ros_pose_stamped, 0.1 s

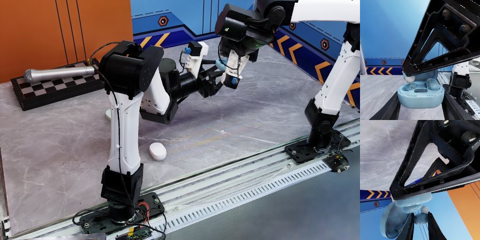R 207 -90 267, 76 -2 -64, 34 86 37, 19. L 202 -75 220, 0 -98 18, -100 1 2, 57. Camera -623 446 790, 71 -34 -61, -42 -91 0
right_pose: {position: {x: 0.2073, y: -0.0898, z: 0.2665}, orientation: {x: 0.240, y: 0.875, z: 0.102, w: 0.409}}
right_gripper: {position: 0.0195}
left_pose: {position: {x: 0.2018, y: -0.0755, z: 0.2199}, orientation: {x: 0.456, y: -0.449, z: 0.538, w: 0.549}}
left_gripper: {position: 0.0575}

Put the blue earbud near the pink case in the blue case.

right_pose: {position: {x: 0.2079, y: -0.0897, z: 0.2680}, orientation: {x: 0.233, y: 0.860, z: 0.134, w: 0.433}}
right_gripper: {position: 0.0147}
left_gripper: {position: 0.0467}
